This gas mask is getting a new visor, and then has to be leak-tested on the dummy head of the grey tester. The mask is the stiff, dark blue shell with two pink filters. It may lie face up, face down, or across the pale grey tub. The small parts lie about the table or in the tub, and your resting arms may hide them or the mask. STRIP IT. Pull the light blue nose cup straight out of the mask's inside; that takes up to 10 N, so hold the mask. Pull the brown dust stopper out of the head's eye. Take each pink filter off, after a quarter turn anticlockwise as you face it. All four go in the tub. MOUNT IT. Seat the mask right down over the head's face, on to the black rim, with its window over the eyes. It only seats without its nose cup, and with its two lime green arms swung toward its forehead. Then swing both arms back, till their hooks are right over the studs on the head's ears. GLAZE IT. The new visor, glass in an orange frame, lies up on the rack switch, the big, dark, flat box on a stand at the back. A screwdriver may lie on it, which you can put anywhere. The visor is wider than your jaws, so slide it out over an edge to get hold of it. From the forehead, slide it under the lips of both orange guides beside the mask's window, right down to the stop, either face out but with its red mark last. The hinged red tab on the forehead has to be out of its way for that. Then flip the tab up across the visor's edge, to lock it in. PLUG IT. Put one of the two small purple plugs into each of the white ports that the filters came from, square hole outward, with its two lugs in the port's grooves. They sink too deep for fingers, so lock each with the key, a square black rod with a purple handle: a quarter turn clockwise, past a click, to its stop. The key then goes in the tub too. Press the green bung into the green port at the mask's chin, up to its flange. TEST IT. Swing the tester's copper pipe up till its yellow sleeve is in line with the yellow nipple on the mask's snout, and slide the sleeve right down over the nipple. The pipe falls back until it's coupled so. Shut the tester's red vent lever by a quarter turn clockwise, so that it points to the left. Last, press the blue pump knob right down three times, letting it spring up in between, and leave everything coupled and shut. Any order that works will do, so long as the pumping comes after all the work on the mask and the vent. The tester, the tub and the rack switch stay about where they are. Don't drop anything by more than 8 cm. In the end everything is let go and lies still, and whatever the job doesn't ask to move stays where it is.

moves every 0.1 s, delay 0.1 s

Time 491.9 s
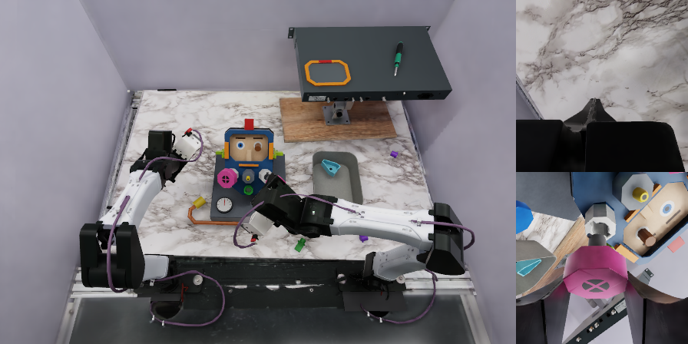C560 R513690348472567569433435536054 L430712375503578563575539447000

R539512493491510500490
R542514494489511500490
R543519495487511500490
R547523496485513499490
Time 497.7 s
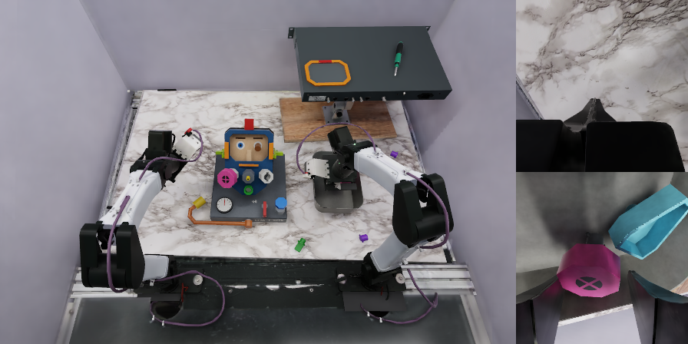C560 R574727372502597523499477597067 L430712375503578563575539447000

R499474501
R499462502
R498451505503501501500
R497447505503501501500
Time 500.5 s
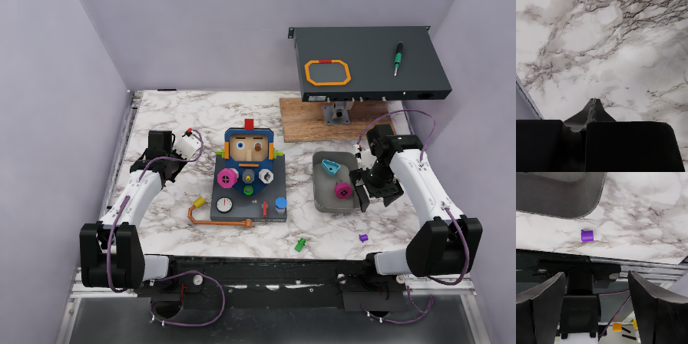C560 R585706338505600499598496519067 L430712375503578563575539447000

R502505481495529505500
R502506482495529505500
R502507483495529505500
R502507484496529505500
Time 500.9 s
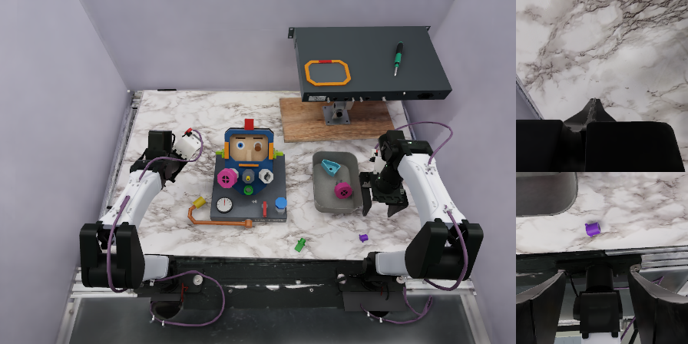C560 R587708333501600495600499491067 L430712375503578563575539447000

R501508486496529505500
R501509487496529505500
R501509490497529505500
R502510492497529505500
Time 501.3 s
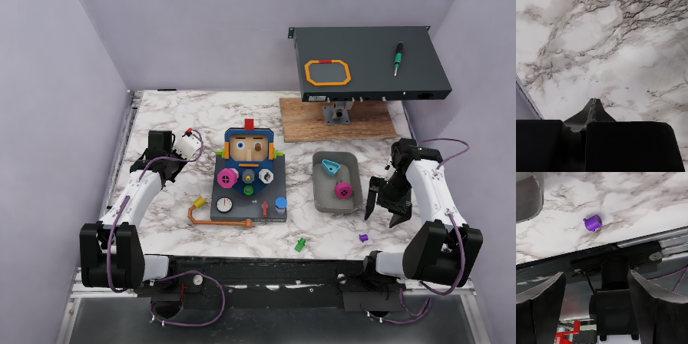C560 R589711328495599490593501464067 L430712375503578563575539447000

R502511494498528504500
R503512496498528504500
R503513497498528504500
R503514498498529504500
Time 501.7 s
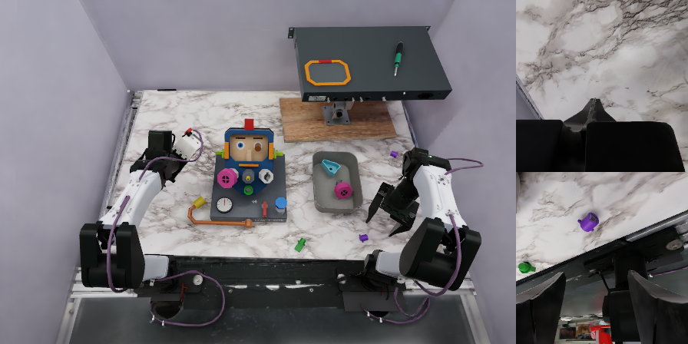C560 R591714325489599488580501439067 L430712375503578563575539447000

R503514499498528504500
R503515500498528504500
R504516501498528504500
R504517503498527504500
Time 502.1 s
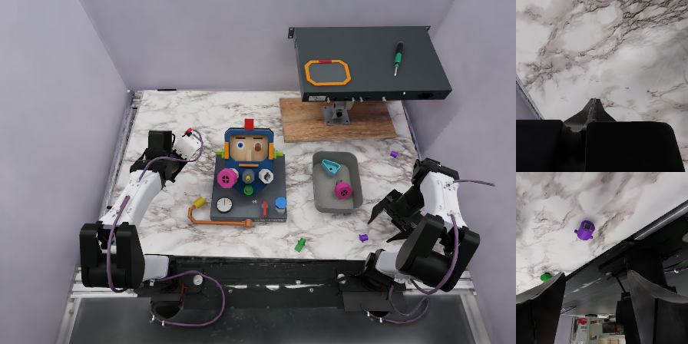C560 R592719323484598489560501420067 L430712375503578563575539447000

R503517504498524504500
R502515505498521504500
R501510505499514503500
R501508505500512502500
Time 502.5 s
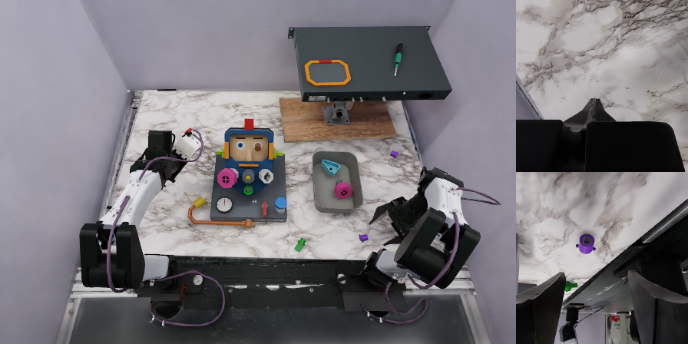C560 R594723322479597491540500409067 L430712375503578563575539447000

R500508504500512502500
R500509503499513503500
R501510502498514503500
R501508503498512503500
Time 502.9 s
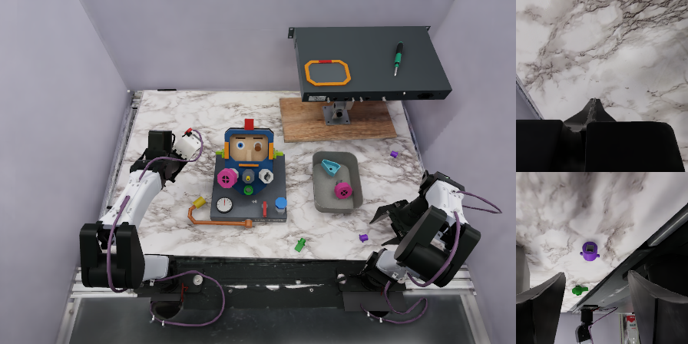C560 R594726323478597492530500405067 L430712375503578563575539447000

R500506503499509503500
R499503503500505502500
R498502502500503502500
R498501501500502502500
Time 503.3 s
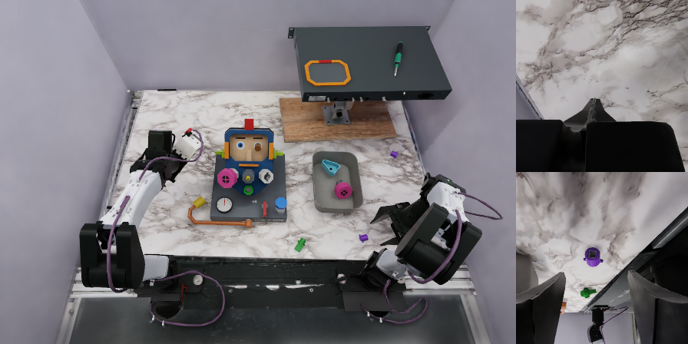C560 R595727323477597493524499403067 L430712375503578563575539447000

R498501501500502502500
R498501500499502502500
hold
hold
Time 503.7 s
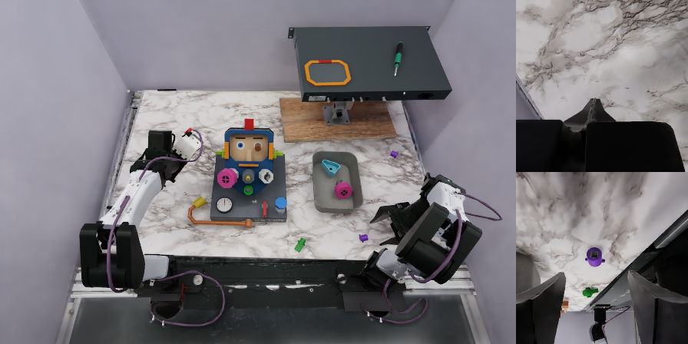C560 R595727323476597494522499402067 L430712375503578563575539447000

hold
hold
hold
hold
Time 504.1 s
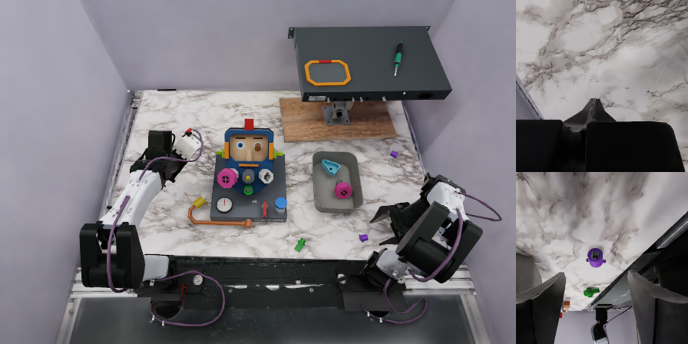C560 R595728324475597494521499402067 L430712375503578563575539447000

R498503501501500500477
R497507503501500500477
R495510504501499500482
R494510505
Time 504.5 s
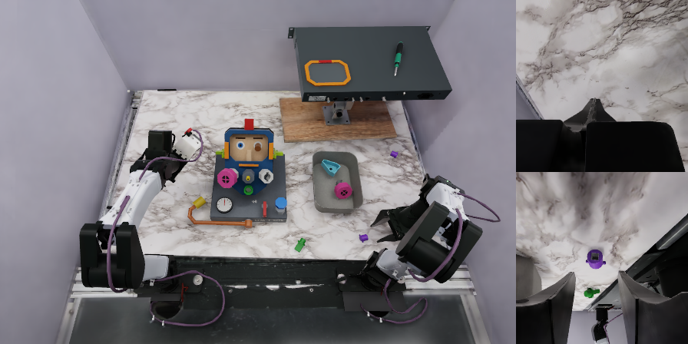C560 R594729323475597494521499402045 L430712375503578563575539447000

R494510504
R494509503
R494508503
R494507502
